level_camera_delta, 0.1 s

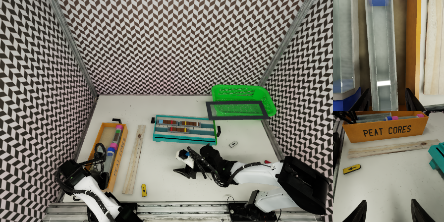R 57 775 310, -86 46 23, 26 -1 97, 56. L -290 802 254, 6 91 40, 100 -4 -7, 44. Camera 883, 0 77 63, 100 -1 0

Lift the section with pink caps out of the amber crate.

R500500500500500500501 L494464519504500504499
